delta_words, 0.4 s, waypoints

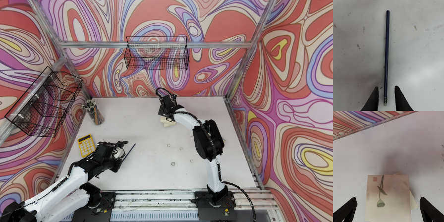R 15 765 615, -4 76 65, 96 20 -18, 91. L -274 830 308, 21 88 43, 90 0 -45, 26. Camera 878, 0 77 63, 100 0 0

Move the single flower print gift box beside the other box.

R right 1 down 37 tipaway 0 L right 0 tipaway 0 open 1
